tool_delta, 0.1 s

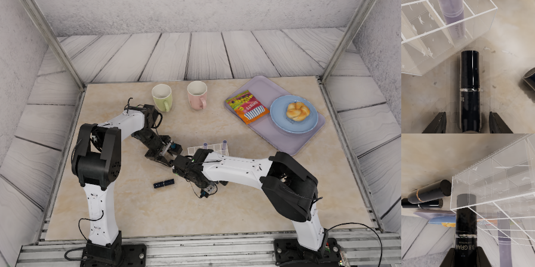R 87 788 366, 48 67 57, -78 2 63, 19. L -122 848 409, 52 81 -26, -45 1 -89, 40. Camera 873, -1 85 53, 100 1 0

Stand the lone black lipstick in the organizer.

R508502506499501502488 L501502510498501499501
